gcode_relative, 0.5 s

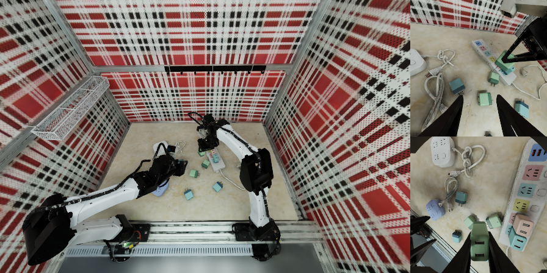R 382 -48 146, 7 41 -91, 46 -83 -33, 26. L 303 63 148, 73 -41 -56, -30 -91 27, 58. Camera -53 -67 796, 64 0 -77, -1 -100 -1

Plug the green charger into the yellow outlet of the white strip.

T1 G91 G1 X48.4 Y-32.8 Z-21.6 A-7.6 B-10.1 C-6.0 S0.0
T2 G91 G1 X18.8 Y7.0 Z-17.9 A5.0 B13.2 C14.9 S58.2
